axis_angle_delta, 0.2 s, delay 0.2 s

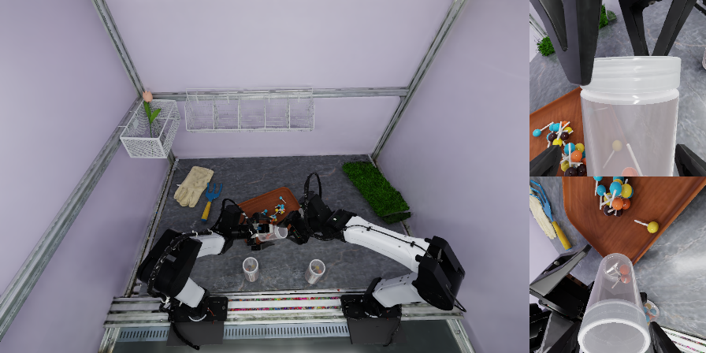R 232 -1 140, 21 66 -73, -49 -57 -66, 55. L 253 46 88, 19 -90 -38, -94 -4 -35, 92. Camera -130 74 894, 64 -1 -77, -2 -100 0

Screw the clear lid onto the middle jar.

right position: 0.0 0.2 0.1; rotation: -0.20 -0.68 0.71 5.6; gripper: 4.2
left position: -0.8 0.2 -0.6; rotation: 0.17 0.93 -0.34 2.9; gripper: 9.4
